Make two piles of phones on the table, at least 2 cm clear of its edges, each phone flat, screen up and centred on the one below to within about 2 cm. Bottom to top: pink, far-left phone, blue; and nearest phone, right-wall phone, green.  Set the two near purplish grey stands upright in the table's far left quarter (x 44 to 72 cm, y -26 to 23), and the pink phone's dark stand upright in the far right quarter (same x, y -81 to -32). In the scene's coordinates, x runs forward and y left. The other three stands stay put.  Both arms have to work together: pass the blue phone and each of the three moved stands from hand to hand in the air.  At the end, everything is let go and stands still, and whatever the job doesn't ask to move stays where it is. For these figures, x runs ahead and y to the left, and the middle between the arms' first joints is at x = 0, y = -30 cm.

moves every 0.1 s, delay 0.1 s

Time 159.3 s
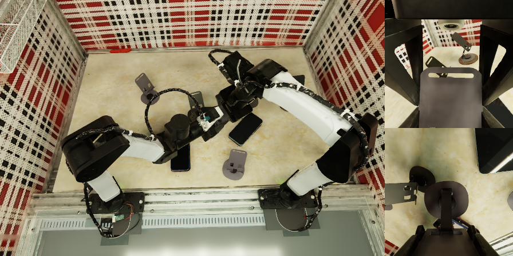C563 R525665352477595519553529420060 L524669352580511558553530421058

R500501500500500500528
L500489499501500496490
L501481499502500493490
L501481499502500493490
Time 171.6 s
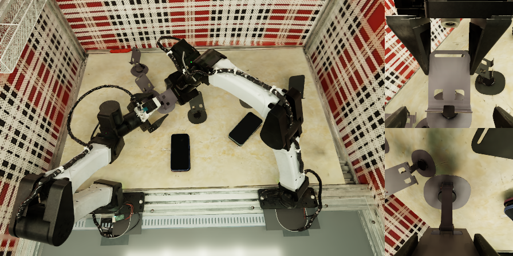C563 R479666370452586521555547431058 L469667362567523571555548432090

L514507518
L508502514
L506499512
L505499509
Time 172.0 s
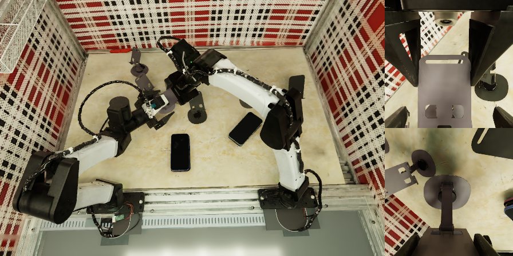C563 R479666370452586521555547431058 L473670366567525570555547431090

L505501508
L505503508
L505504508
L506505508
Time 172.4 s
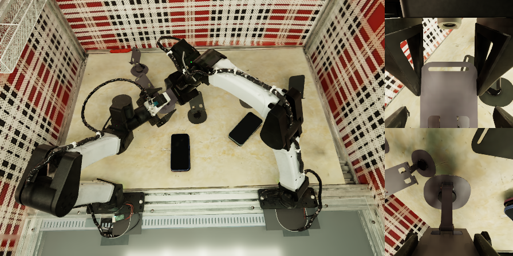C563 R479666370452586521555547431058 L475669369567524571555548432090

L506505507
L504504505
L501502504
L500502502
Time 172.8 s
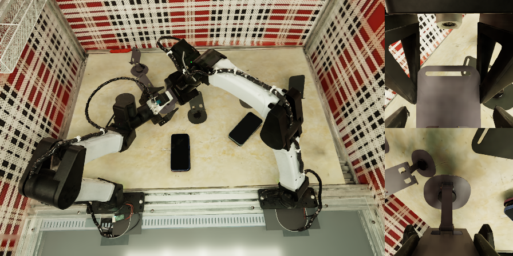C563 R479666370452586521555547431058 L476670370567524571555548432090

L500502502
L500503501
L500504501
L500503501499500500460
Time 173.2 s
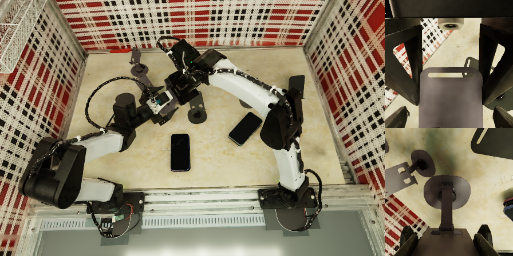C563 R479666370453586520555547431058 L476670371567523571555548432090

L500503501499500500460
L500501500499500500460
L500501500499501500460
L500501500499500500460
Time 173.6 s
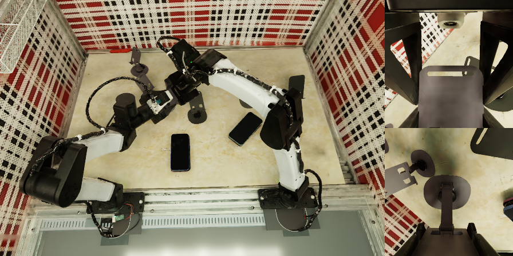C563 R479666370453586520556547431058 L476670371566523571555548432058

L500501500499501500460
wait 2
L502501498
L502501498
L501501498
L501501499
L501501498
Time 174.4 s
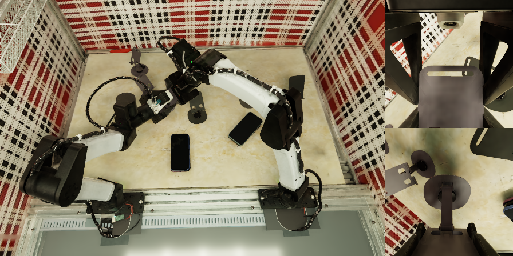C563 R479666370453586520555547431058 L477670371567524571555548432058

L501501498
hold
L501501498
L501501498
hold
R499500500500500500533
R499500500500500500533
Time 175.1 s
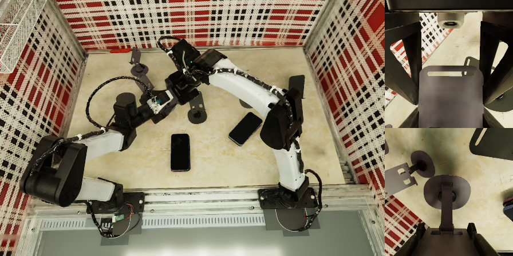C563 R479666370453586520555547431060 L477670371567524570555548431058

R499500500500500500528
R501503499 L499495502503498500490
R502504498 L498493504504498500490
R502504498 L498493504504498500490
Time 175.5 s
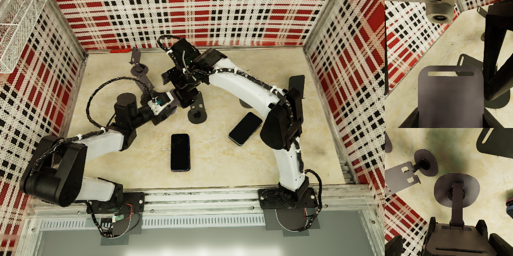C563 R478665371452585521555548432089 L477672370568527568554545429058

R502504498 L497493504504498500490
R506496496 L498493504504498500490
R511488494 L498494503504498500490
R520473490 L490495504502497499490
R527457488 L482496505500496498490
R531453486505498498500 L464498508496494496490
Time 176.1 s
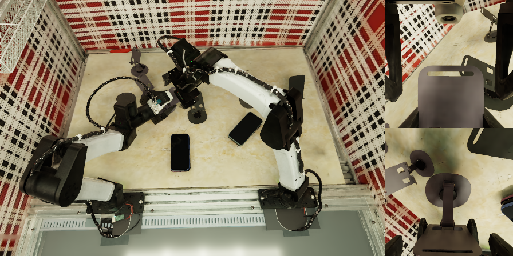C563 R480664369454586520556546431090 L476671371567525570555547431058

R534456486510495496500 L451498509493493494490
R536477487516492491500 L437501509489492491490
R536500489520489485500 L431506507486492489490
R536515492525487481500 L431508513484493487490
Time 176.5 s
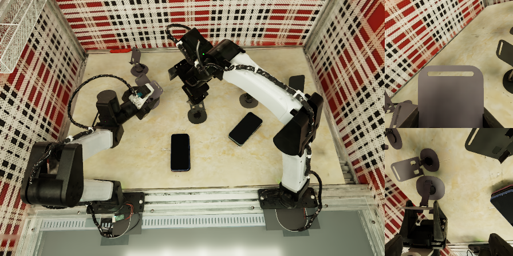C563 R489653365455585526561551439090 L456669376556524579568542439058

R532515496531484480500 L435506521484494485490
R528511498535483481500 L445508536485496484490
R525505502538483482500 L451513545485496482490
R520505505539483483500 L460515553486497481490
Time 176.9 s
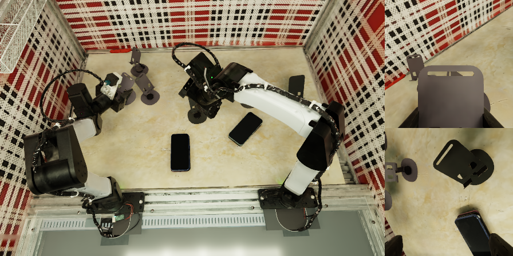C563 R500663359468586539581547463090 L431669387547525585580528447058

R516508507539484482500 L463515558487497481490
R511511510539484481500 L468512554490497482490
R508512512539485481500 L472512548491496483490
R505511514539486481500 L481522531492498486490
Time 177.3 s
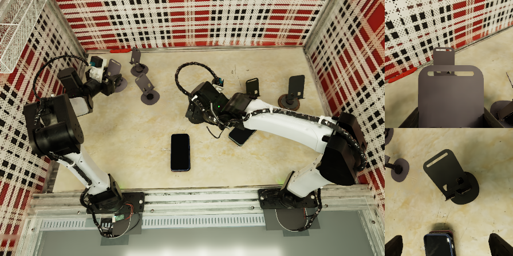C563 R505672356473576559593535496090 L416673407544525586587512452058

R503510515539486482500 L488530520493499489490
R500504516536488485500 L495533508494501492490
R500501516534490487500 L499531502496502494490
R496499525528493491500 L500517500498502496490
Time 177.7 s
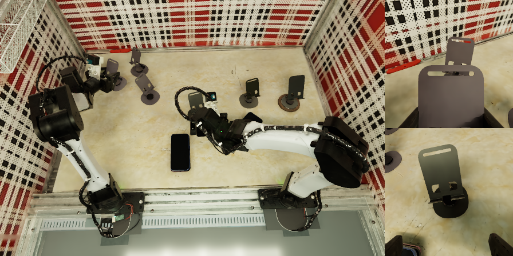C563 R508682356475561575597512522090 L412682414543526586589501455058

R494505531522496493500 L501507499500502497490
R493504533515499497500 L501503498499502497490
R495501531511501500500 L501505497498502497490
R499495521508501502500 L502507496497502497490
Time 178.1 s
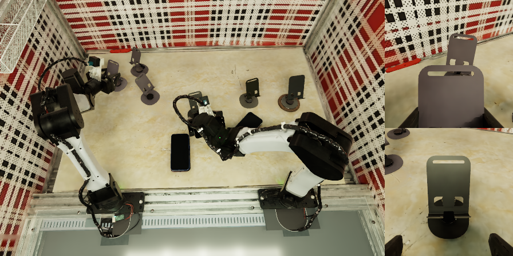C563 R505687362474550583595498531090 L411683415543525587590502455058

R498492513506501504500 L502507496497503497490
R498490508504501504500 L502507496497502497490
R500493506503502503500 L502507497497502498490
R501495505502502503500 L502507498498501498490
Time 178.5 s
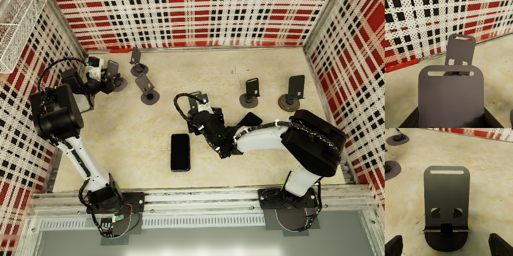C563 R504687365474546585595497531090 L412683414544524586589500454058

R501495505502502503500 L502506499
R501496505502502502500 L501505499
R501498504 L500502499
R501499502
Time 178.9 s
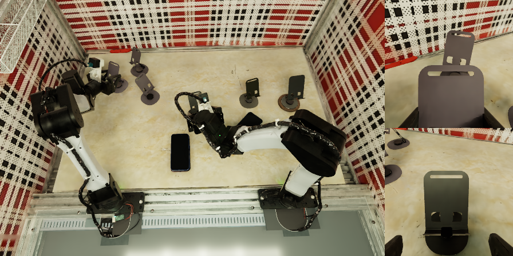C563 R504686366473545585595499530090 L412684414545525586589498454058

hold
hold
hold
hold
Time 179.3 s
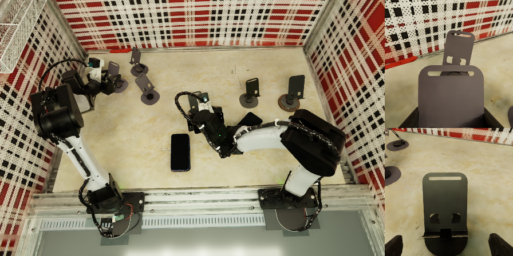C563 R504686366474544586596499530090 L412684414545525586589498454058

hold
hold
R497504508 L500509499498500501490
R494507516500499501500 L499518499497500502490
R493508520 L499521499497500502490
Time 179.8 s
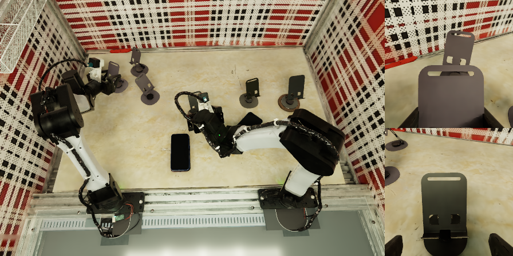C563 R504686368475544586596498529090 L412685414545525586589498454058

R492507518 L499523499496499502490
R490502512501496502500 L499516499498499502490
R489500508501496502500 L499508500
R490500506500496502500 L498505500
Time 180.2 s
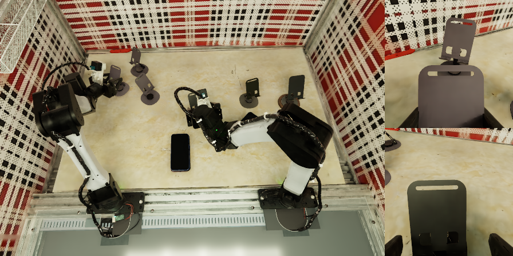C563 R504689374476544587596498527090 L412689413546527585588497453058

R491501506500496501500 L498505501
R493502507500497501500 L498505501500499502533
R493503507500497501500 L498504501500499502533
R493503506500497501500 L498504500500499502528
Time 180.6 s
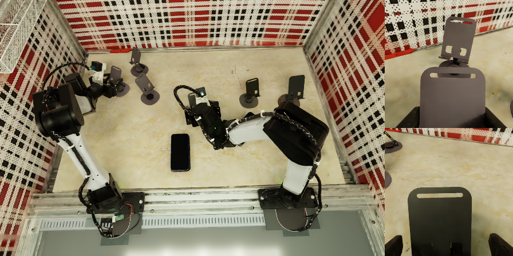C563 R502690376475543587596498528090 L412690413546527585588497453075

R492502506500497501500 L499505500
R493500504500497502500 L494503492
R494499502500497502500 L490500484
R495499500500497501500 L486493472
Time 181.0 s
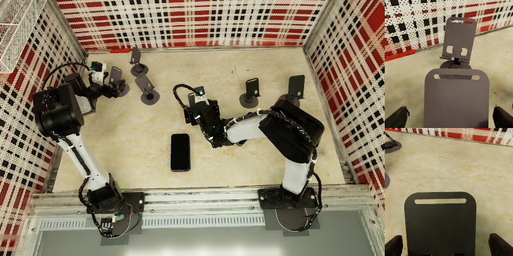C563 R501691378475543587596498528090 L411691413545528585589499454090

R496500499499497501500 L486482465499501499500
R496500499 L502465468498506498500
R496500499 L518456474497510497500
R497500499500498501460 L543458480491516494460
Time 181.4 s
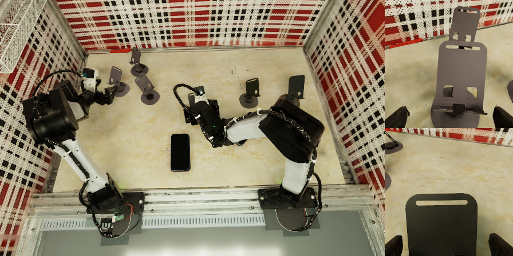C563 R501691378474543586596499529090 L405688404542530585590498457090

R498499499500499500460 L561465481484520491460
R498499500500499500460 L574469483478524488471
R499500500500500500460 L578468483475525487491
R499500500500500500460 L577466479473524487500
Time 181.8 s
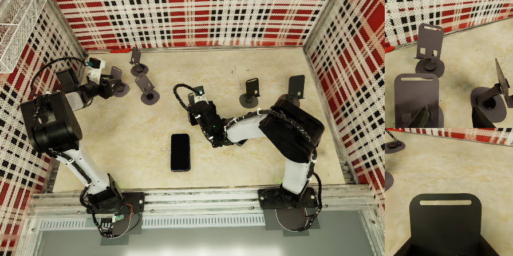C563 R501691378473543586595499531058 L421678402558537573581488442044

R500500500500500500460 L575465474471523487500
R500491500 L575465470470522487500
R500483500 L575468467468522487500
R500469500 L576476465466522487500
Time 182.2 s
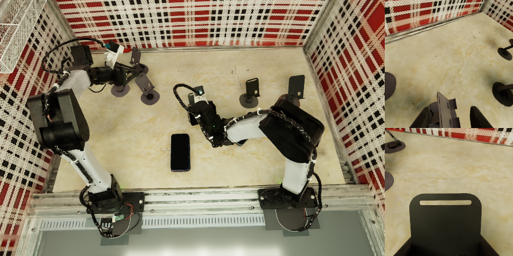C563 R500691378473544586595499531058 L443666401575544550565470430042

R501455501 L576484463464522487500
R502448508502495500490 L574486461464521488500
R503448515504490499490 L571482461465520488500
R506457521504486496490 L563486465472515490500
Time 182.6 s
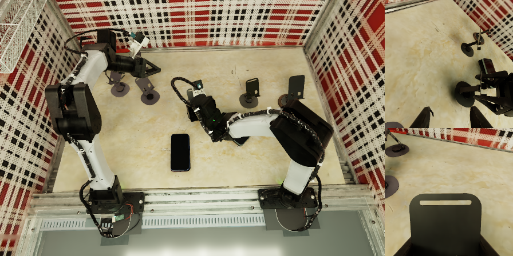C563 R500683379471545584594498534058 L467660397586547520545448428042

R506466521504482493490 L556492470477510491500
R502472515504482494490 L541498475481505493500
R498471510505483496490 L530501484486502495500
R494472503505488499490 L517501489489500496500
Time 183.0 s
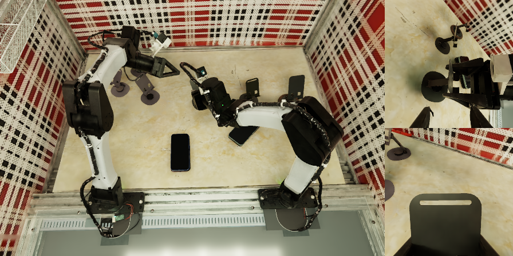C563 R504678387464547580589491545058 L484659391590544504535435432042

R493472500505492502490 L508499492491500496500
R494473499505495503490 L504496493493500496500
R496473499505497504490 L503495491494501496500
R497473500506498504490 L503496490493501497500
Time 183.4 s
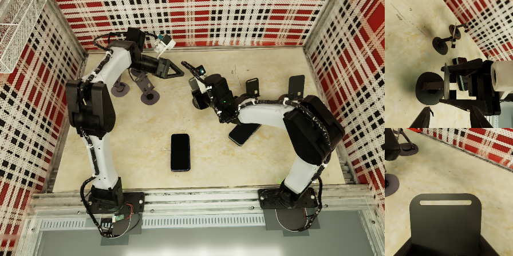C563 R503678387459549577585489552058 L487661391590544503535433434042

R497472501506499504490 L503496489493501497500
R498475501505500504490 L503495490494501497500
R498483501504500503490 L502496491495501498500
R499492502 L501495494497501498500
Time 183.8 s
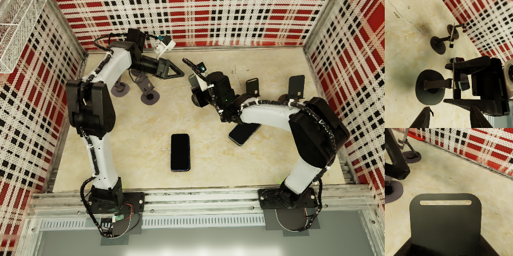C563 R503672387457545578584489553058 L487661390591542501534430437042

L501495496
L500496498
L500496499
L500497500
